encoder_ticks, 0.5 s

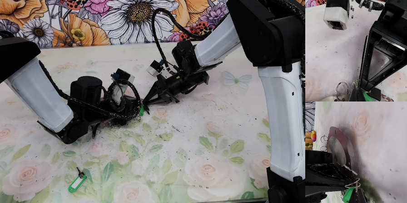R joints 18 125 71 -17 -56 8, 357 -40 21, -7 85 -53, 33 -48 -81, 2. L joints -37 120 38 61 14 1, 352 -7 27, 59 -73 -36, -76 -64 6, 2. Camera -137 -39 512, 71 -3 -71, -6 -100 -2
2250,3467,2857,1860,1409,2142,2,1629,3418,2485,2742,2206,2060,2

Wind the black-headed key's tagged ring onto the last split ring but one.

2253,3472,2861,1851,1404,2143,0,1633,3422,2476,2757,2210,2063,0
